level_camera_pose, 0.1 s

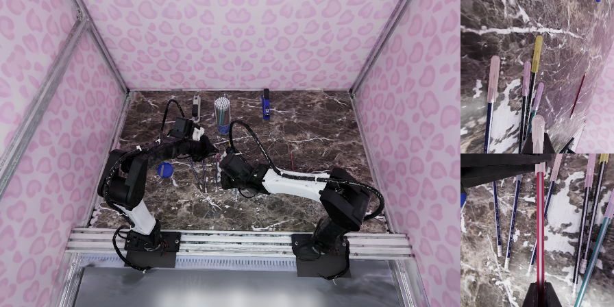R -34 879 387, -42 81 40, 90 33 28, 6. L -79 885 507, 72 66 20, 63 -75 20, 8. Camera 963, -2 87 49, 100 2 0
R491720347458581540590533528006 L480721377572566520563425520008

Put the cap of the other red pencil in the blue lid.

R493719341458582539590533528000 L480721378573566521563425520000
